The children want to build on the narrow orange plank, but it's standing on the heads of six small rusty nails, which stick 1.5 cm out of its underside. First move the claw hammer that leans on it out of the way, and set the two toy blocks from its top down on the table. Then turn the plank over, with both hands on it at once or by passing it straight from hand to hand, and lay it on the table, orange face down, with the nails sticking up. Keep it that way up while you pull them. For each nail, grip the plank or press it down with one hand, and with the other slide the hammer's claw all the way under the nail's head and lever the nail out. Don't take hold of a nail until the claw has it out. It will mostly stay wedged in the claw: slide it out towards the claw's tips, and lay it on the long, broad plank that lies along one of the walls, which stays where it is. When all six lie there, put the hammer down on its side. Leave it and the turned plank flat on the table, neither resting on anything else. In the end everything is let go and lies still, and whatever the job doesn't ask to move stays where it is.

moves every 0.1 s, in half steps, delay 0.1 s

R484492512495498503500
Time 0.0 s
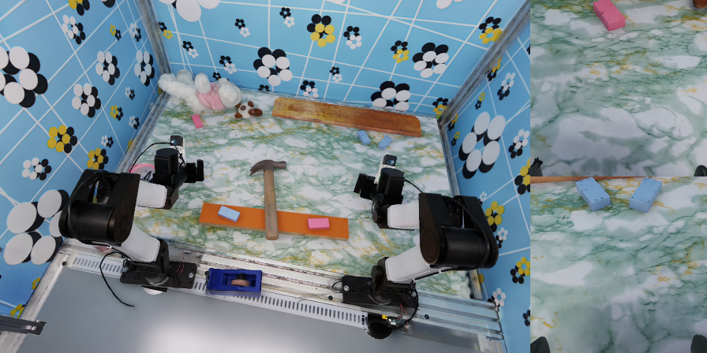C558 R602704377520556581597501475091 L446701391507554584600495495091

R466484526491494504500
R452472542488492508500
R445460552487492511500
R443462551483494511500
R439470544478494511500
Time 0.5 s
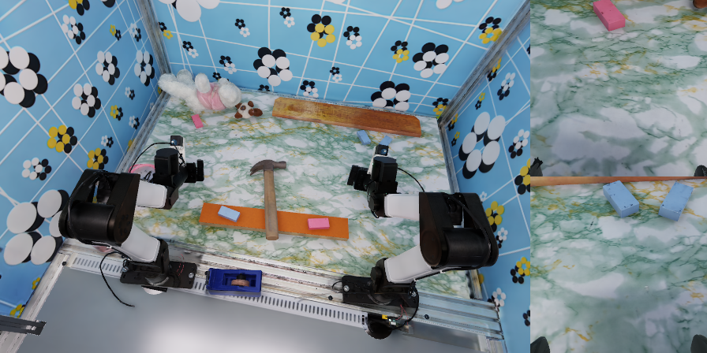C558 R595700384513560579598504481091 L446701391507554584600495495091

R432482538474494511473
R431494532470494511473
R451504518473496509485
R446504513472496507500
R436504511472496507500
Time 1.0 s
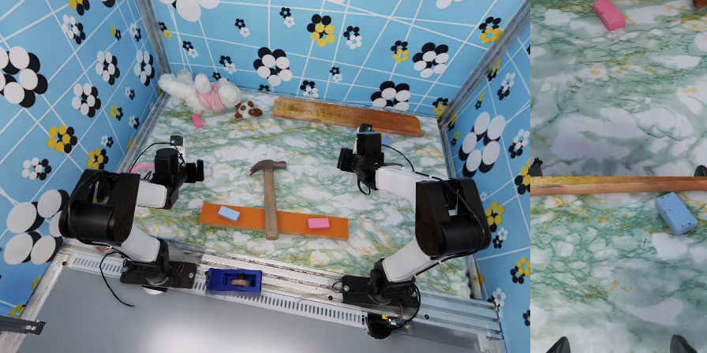C558 R582695393504569572599508487065 L446701391507554584600495495091

R434500515477494507500
R428498513477494507500
R428504509474496506500
R426506508474494506500
R419506502471494505500
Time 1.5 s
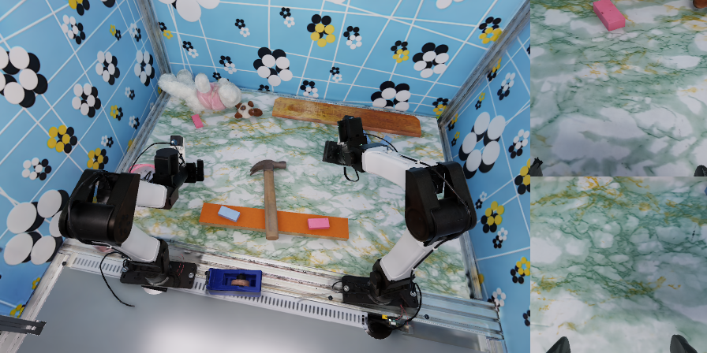C558 R568694397498578562599510491065 L446701391507554584600495495091

R419506493470494503500
R425504493472496503500
R422506483471496501500
R421508476469496500500
R428508476470496499500
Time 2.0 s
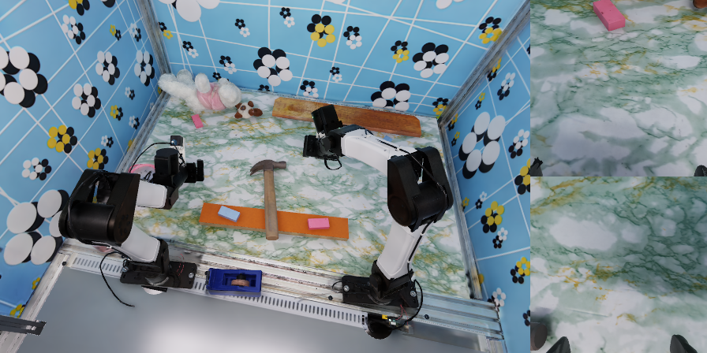C558 R551694398493586550599511496065 L446701391507554584600495495091

R426506468470496499500
R429506459470498497500
R436504460473498495500
R434504452472498494500
R435504445471498490500
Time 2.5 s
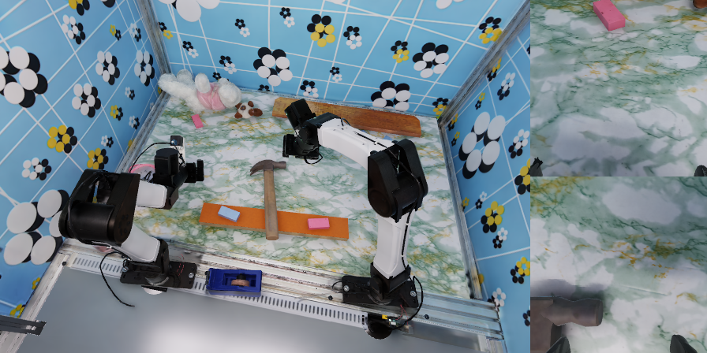C558 R535694395491592537599510499065 L446701391507554584600495495091

R446502449473498491500
R447502443472498489500
R456502439472498489500
R459500444474500488500
R472502452479500490500
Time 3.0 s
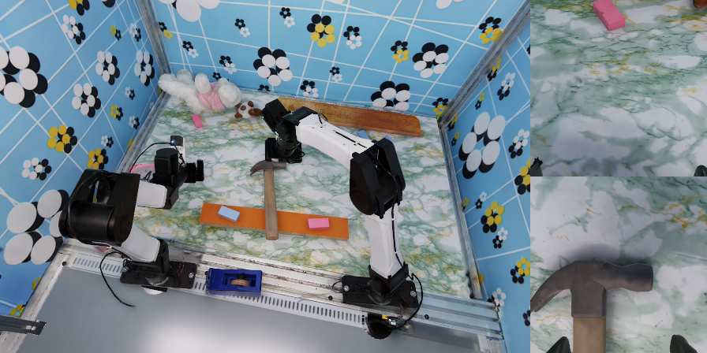C558 R522693387493596525600507502065 L446701391507554584600495495091

R484514459481502489500
R492522466484502490500
R491526473485502492500
R488524477488500495500
R488518481491500495500
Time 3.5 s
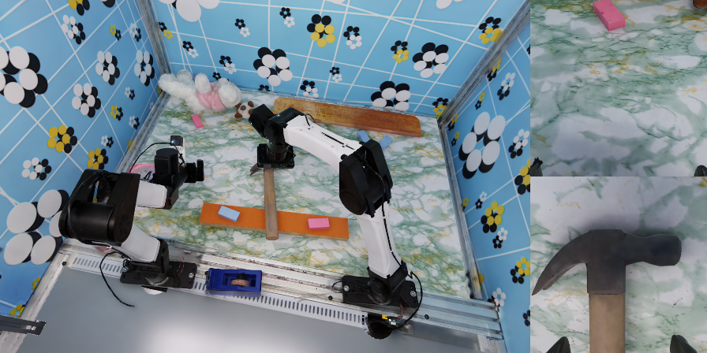C558 R518696382496598517600503503065 L446701391507554584600495495091

R489514483493500495500
R489514483493500495500
R489516483491500495500
R490512485493500495500
R495508489494500496500
